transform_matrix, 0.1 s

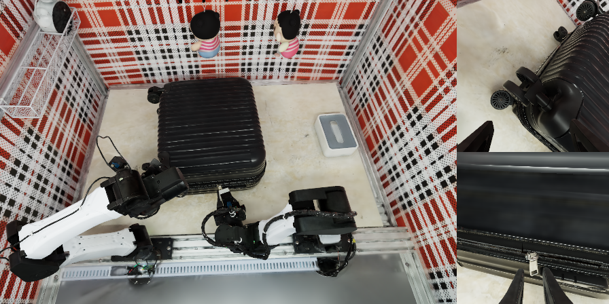R 151 29 109, 95 27 -15, 28 -96 2, 22. L 166 236 235, 69 19 -70, 61 -67 42, 76. Camera -166 17 930, 50 -1 -86, -4 -100 -1
right matrix: 0.136 0.278 0.951 0.151 0.063 -0.960 0.272 0.029 0.989 0.023 -0.148 0.109; gripper: 0.022
left matrix: 0.390 0.615 0.686 0.166 0.718 -0.669 0.192 0.236 0.577 0.417 -0.702 0.235; gripper: 0.076

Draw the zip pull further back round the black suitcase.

right matrix: 0.136 0.278 0.951 0.151 0.065 -0.960 0.272 0.030 0.989 0.024 -0.149 0.109; gripper: 0.023
left matrix: 0.224 0.754 0.618 0.173 0.821 -0.488 0.297 0.250 0.525 0.441 -0.728 0.231; gripper: 0.077
